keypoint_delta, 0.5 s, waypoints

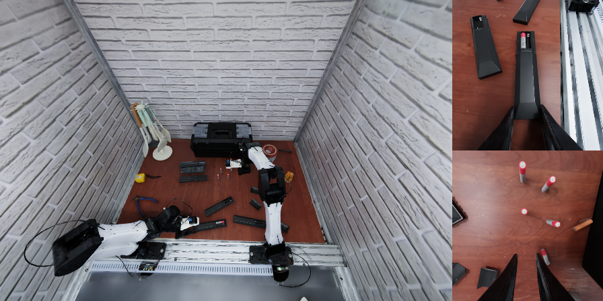R 80 859 537, -27 96 4, -2 -5 100, 29. L -175 918 227, 70 70 11, 16 0 -99, 40. Camera 932, 0 77 64, 100 1 0

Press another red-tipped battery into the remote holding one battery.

R523518541500498481500504490 L500500500498500510502500490
